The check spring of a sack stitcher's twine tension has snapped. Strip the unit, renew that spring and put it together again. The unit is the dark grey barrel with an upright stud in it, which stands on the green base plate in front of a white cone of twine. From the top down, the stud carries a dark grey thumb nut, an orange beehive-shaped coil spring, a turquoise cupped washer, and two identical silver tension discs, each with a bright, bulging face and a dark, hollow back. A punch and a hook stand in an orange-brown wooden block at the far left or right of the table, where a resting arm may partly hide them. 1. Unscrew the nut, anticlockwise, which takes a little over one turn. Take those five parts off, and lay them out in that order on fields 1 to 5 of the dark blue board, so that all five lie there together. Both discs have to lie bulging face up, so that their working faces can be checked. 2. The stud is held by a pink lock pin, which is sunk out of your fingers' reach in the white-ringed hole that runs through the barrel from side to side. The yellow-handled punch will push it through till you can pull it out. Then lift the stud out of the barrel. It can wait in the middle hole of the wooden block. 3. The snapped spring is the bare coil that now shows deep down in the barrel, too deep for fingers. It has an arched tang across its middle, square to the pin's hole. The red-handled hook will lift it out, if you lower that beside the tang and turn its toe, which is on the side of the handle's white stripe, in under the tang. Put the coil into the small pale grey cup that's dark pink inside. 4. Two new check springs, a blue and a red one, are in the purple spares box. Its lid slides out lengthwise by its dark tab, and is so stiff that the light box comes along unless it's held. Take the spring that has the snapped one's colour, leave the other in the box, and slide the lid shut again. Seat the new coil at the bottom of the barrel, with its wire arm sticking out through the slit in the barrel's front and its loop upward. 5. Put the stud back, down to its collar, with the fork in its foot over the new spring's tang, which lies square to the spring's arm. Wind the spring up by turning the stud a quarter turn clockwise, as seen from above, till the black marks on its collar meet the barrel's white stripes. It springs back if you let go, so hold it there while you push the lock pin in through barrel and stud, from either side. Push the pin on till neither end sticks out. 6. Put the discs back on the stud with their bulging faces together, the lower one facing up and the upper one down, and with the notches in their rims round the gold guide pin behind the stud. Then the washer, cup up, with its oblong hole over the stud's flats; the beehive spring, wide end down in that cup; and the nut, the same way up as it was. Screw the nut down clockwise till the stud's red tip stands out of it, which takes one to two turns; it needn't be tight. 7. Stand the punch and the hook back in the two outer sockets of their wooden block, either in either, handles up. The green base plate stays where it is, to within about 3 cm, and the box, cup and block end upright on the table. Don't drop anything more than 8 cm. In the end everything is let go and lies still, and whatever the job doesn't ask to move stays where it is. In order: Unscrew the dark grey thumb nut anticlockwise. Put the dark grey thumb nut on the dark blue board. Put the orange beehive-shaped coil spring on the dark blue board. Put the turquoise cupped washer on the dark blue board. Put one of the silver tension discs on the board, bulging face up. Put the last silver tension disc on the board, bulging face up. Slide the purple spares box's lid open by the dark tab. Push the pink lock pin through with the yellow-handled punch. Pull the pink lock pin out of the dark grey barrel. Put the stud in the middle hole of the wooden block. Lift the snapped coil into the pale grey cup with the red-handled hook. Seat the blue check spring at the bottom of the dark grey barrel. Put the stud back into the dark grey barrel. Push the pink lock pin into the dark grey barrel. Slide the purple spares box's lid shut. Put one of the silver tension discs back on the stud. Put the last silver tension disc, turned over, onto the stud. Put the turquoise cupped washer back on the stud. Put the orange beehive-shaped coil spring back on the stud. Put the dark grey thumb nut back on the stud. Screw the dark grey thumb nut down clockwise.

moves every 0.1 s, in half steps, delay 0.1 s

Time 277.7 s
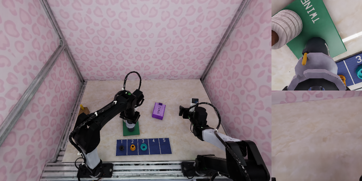C551 R588695369498545589599510497092 L491689340500600500591500458061

R423496455463468545500 L497450497500500500500
R423488455465468545495 L497448497502502498500
R423482455467468546495 L497448495502502498500
R423474455467470546495 L502444491507510486500
R423470455469470546500 L509438492515518474500
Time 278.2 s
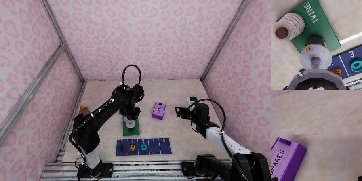C551 R575691363469556577593535511087 L492679341503600503590499457061

R423466455469468546500 L514442491521524465500
R420464454471468545500 L519442492528526459500
R418460452471466547500 L524460497530528457500
R418460452471466547500 L531474503530528457500
R420458454471466547495 L537482510531530454500
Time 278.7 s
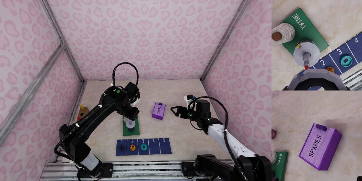C551 R563684356443555562578560518086 L494671337524596512582487444061

R420458454471468545495 L540480514533530452500
R422458453471468545500 L542474515536530449500
R422454453471466545500 L544466515538532449500
R425452457471468547500 L546464515540532448500
R427450456471468547500 L546462515540532448500
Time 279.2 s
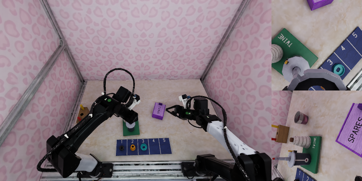C551 R550678350422546542557580519082 L498671337548586519568477431061

R428446458473468547500 L546462513540532446500
R428440460477468546500 L546458513541532446500
R430438462478468548500 L545454511543534446500
R431436464480468547500 L545450509543534446500
R434442461478466548500 L543446509545534445500
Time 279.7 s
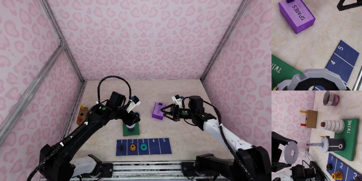C551 R538671344408530524534593513082 L502670337569569521552473419061

R436448461477466546500 L542446505545534445500
R456460469482474532500 L534448505538526457500
R462456474486478530500 L529446502538524459500
R466454475490480529500 L525446501537522461500
R463464473489480527500 L520456498535522464500
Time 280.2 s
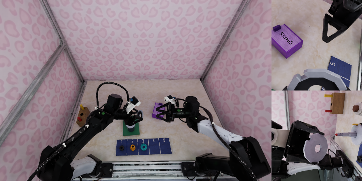C551 R528663339401508507508600503082 L507667338586547519534475409061

R473472477492484520500 L516458499531518471500
R486474483497490515500 L520454498534522466500
R495478487502494510500 L522456495538526459500
R498490490501494506500 L521464493537528455500
R498500492 L521464493537528455500
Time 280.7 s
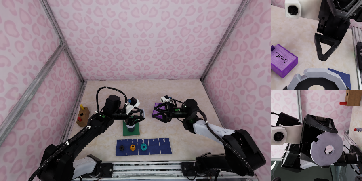C551 R525659337400499502499600501082 L511666337595529514520481404061

R498504492 L517456494534524460500
R498506492 L517448492537522461500
R499506494 L516450488537522461500
R497504497 L513458485535522464500
R498504498 L507464484529516471500
